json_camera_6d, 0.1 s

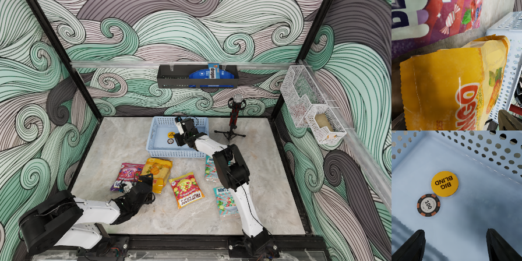R -84 30 1056, -40 -6 91, 85 -40 35, 61. L -222 259 912, 15 -25 96, 11 -96 -27, 85. Camera 912, 0 -64 -77
{"right": {"position": [-0.084, 0.030, 1.056], "rotation": [-0.348, -0.914, -0.208, 0.847, -0.402, 0.349], "gripper": 0.061}, "left": {"position": [-0.222, 0.259, 0.912], "rotation": [-0.982, -0.148, 0.117, 0.112, -0.956, -0.271], "gripper": 0.085}}

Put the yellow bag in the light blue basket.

{"right": {"position": [-0.056, 0.031, 1.021], "rotation": [-0.349, -0.905, -0.244, 0.832, -0.419, 0.362], "gripper": 0.061}, "left": {"position": [-0.219, 0.256, 0.919], "rotation": [-0.977, -0.171, 0.129, 0.133, -0.957, -0.258], "gripper": 0.082}}
